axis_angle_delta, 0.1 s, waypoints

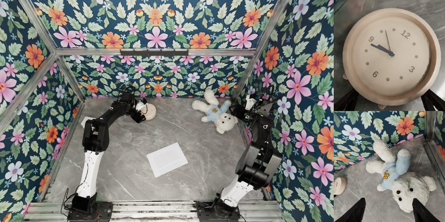R 463 -450 212, 78 22 -58, -11 -87 -47, 71. L 568 119 29, 37 -41 -84, -77 -64 -3, 92. Camera -99 -50 935, 61 -1 -79, -1 -100 1

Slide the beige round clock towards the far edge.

right position: -0.9 0.2 -0.5; rotation: 0.12 0.97 0.23 1.5; gripper: 7.2
left position: 0.6 -2.9 -0.2; rotation: -0.76 0.37 0.53 1.0; gripper: 9.2
